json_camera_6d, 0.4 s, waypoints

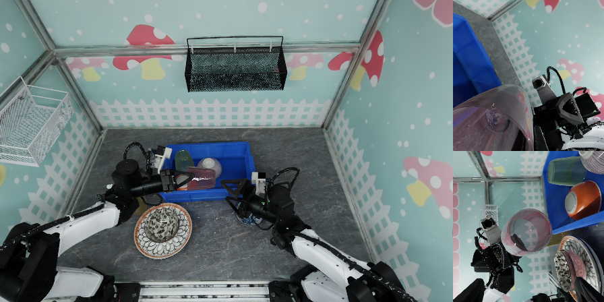R 3 130 765, -84 -31 45, 13 69 72, 88. L -117 82 767, 94 -19 27, 23 -20 -95, 4. Camera 884, 0 -64 -77
{"right": {"position": [0.003, 0.130, 0.765], "rotation": [0.530, -0.657, 0.535, 0.125, 0.686, 0.717], "gripper": 0.088}, "left": {"position": [-0.117, 0.082, 0.767], "rotation": [-0.233, -0.961, 0.149, 0.231, -0.203, -0.951], "gripper": 0.004}}

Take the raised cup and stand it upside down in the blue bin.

{"right": {"position": [0.004, 0.116, 0.751], "rotation": [0.543, -0.655, 0.525, 0.015, 0.633, 0.774], "gripper": 0.088}, "left": {"position": [-0.108, 0.076, 0.737], "rotation": [-0.266, -0.958, 0.110, 0.109, -0.143, -0.984], "gripper": 0.000}}
